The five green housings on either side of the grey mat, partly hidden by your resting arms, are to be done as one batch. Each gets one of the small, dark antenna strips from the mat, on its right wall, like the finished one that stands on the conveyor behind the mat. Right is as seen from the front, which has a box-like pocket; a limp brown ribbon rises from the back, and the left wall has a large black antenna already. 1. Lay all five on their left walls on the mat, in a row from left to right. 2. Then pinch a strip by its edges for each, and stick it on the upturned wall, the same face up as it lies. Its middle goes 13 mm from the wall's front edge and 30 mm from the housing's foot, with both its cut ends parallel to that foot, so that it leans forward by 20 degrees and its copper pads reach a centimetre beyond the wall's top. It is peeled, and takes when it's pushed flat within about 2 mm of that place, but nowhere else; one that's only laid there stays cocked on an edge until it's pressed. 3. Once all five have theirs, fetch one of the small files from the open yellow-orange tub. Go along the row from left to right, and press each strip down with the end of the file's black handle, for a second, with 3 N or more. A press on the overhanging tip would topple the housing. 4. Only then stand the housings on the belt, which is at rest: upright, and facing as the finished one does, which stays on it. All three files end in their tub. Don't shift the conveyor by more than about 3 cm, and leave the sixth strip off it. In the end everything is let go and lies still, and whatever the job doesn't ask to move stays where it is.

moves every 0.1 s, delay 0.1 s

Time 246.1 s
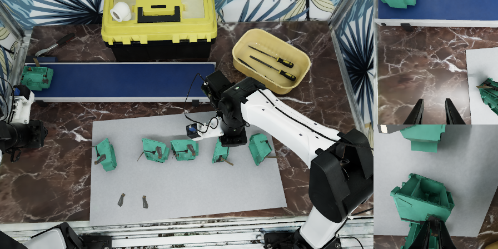C567 R529699325502600499489501599013 L400685325499591542600499502031

R502505495
R502505496
R502505496
R502505496
R502505496
R500500498500500501505
R499495500501500502505
R499495500501500501507
R499495501
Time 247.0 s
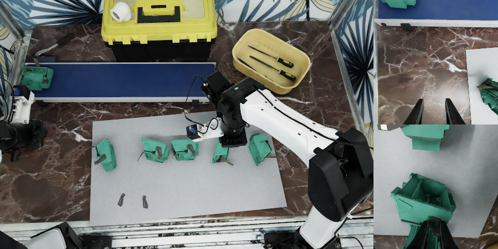C567 R529699325502600499489502599017 L400685325499591542600499502031

R499495501
R499495502
R499495502
R499495502
R499487502502501502509
R499479502502501502509
R498479503502501502506
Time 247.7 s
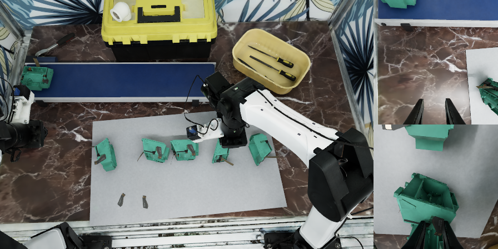C567 R529698324503600498489503599026 L400685325499591542600499502031

R498480504503501502500
R499484503503501502500
R500486501
R499486502
R499486502
